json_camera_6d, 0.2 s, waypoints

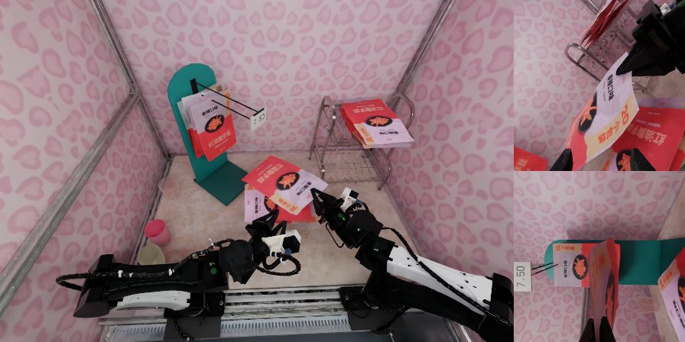R 191 71 710, -48 -69 55, 0 63 78, 3. L 64 137 619, 59 -60 54, 52 79 31, 43. Camera 870, 0 -66 -75
{"right": {"position": [0.191, 0.071, 0.710], "rotation": [0.880, -0.372, 0.297, 0.001, 0.626, 0.780], "gripper": 0.003}, "left": {"position": [0.064, 0.137, 0.619], "rotation": [0.614, -0.095, -0.784, 0.523, 0.792, 0.314], "gripper": 0.043}}

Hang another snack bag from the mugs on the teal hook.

{"right": {"position": [0.191, 0.068, 0.707], "rotation": [0.879, -0.366, 0.304, -0.013, 0.620, 0.784], "gripper": 0.000}, "left": {"position": [0.070, 0.145, 0.619], "rotation": [0.625, -0.085, -0.776, 0.508, 0.798, 0.323], "gripper": 0.044}}
